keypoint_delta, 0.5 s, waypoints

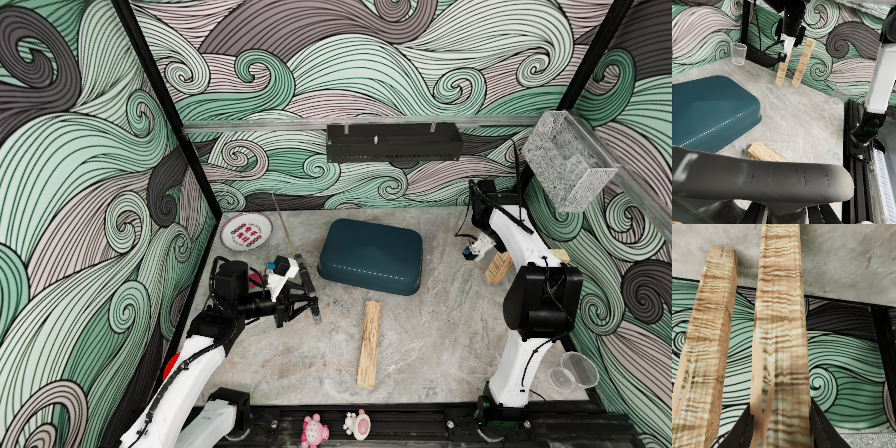R 476 698 548, 70 70 14, -21 2 98, 35. L -79 648 357, 92 26 28, 35 -27 -90, 27. Camera 897, -2 74 67, 100 3 0

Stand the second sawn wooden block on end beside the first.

R499499500494501538508499469 L500500500491507524510493476
